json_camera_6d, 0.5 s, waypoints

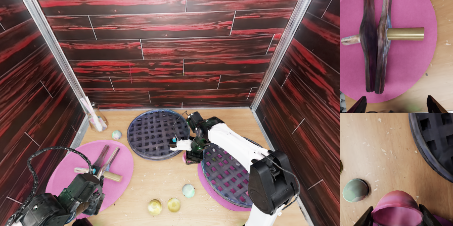R 85 204 742, -31 66 68, 12 -68 72, 58. L -301 315 618, -10 23 97, 95 31 2, 75. Camera 796, -3 -70 -71
{"right": {"position": [0.085, 0.204, 0.742], "rotation": [-0.944, -0.304, -0.128, 0.122, -0.684, 0.719], "gripper": 0.058}, "left": {"position": [-0.301, 0.315, 0.618], "rotation": [0.296, -0.922, 0.251, 0.950, 0.310, 0.020], "gripper": 0.075}}

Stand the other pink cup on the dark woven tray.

{"right": {"position": [0.213, 0.177, 0.759], "rotation": [-0.939, -0.092, 0.333, 0.301, -0.687, 0.661], "gripper": 0.056}, "left": {"position": [-0.180, 0.317, 0.640], "rotation": [0.620, -0.756, 0.208, 0.773, 0.546, -0.323], "gripper": 0.076}}
